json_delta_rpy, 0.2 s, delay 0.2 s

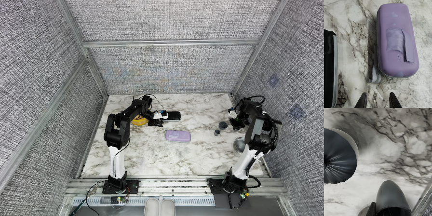R 341 -439 65, 0 -5 -100, 17 -98 5, 6. L 363 70 98, -11 -68 -72, -99 13 3, 26. Camera -144 50 885, 64 2 -77, 0 -100 -2

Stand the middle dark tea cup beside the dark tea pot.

{"right": {"position": {"x": 0.1, "y": -0.2, "z": -6.3}, "grip": 0.00}}
